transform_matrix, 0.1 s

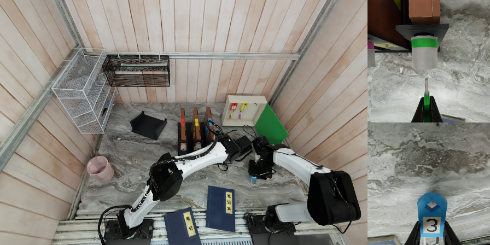R 206 -286 46, -2 0 -100, -35 -94 1, 29. L 271 -88 129, 41 5 -91, 1 -100 -5, 5. Camera -106 90 878, 62 -3 -78, -4 -100 1
right matrix: 0.937 -0.348 -0.019 0.206 -0.348 -0.937 -0.005 -0.286 -0.016 0.011 -1.000 0.046; gripper: 0.029
left matrix: 0.910 0.006 0.414 0.271 -0.017 -0.999 0.050 -0.088 0.413 -0.053 -0.909 0.129; gripper: 0.005

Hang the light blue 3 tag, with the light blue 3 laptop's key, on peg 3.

right matrix: 0.938 -0.346 0.010 0.210 -0.346 -0.938 -0.003 -0.285 0.010 -0.001 -1.000 0.054; gripper: 0.000
left matrix: 0.910 0.006 0.414 0.271 -0.017 -0.999 0.051 -0.088 0.413 -0.053 -0.909 0.129; gripper: 0.000
